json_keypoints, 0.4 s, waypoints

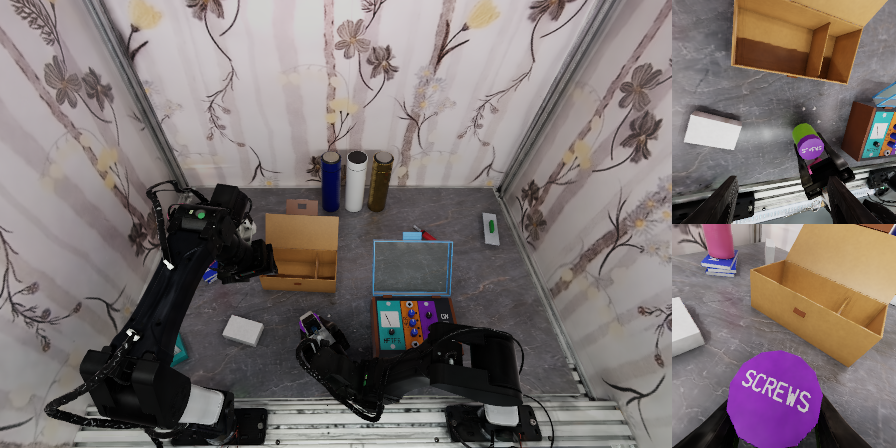R 204 104 67, 82 45 -36, 53 -83 16, 51. L 267 218 227, 16 -28 -95, 10 -95 30, 66. Camera -116 62 882, 62 -2 -78, -1 -100 1
{"right": {"points": [106.0, 49.6, 109.7, 185.2, 133.3, 61.0, 223.0, 74.1, 72.6]}, "left": {"points": [247.8, 251.7, 340.9, 270.8, 176.7, 240.4, 262.3, 258.7, 214.4]}}

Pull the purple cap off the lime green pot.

{"right": {"points": [197.2, 65.1, 196.4, 275.7, 154.5, 162.4, 309.3, 117.4, 196.9]}, "left": {"points": [257.6, 253.1, 345.9, 298.5, 156.0, 273.9, 251.6, 210.8, 225.6]}}
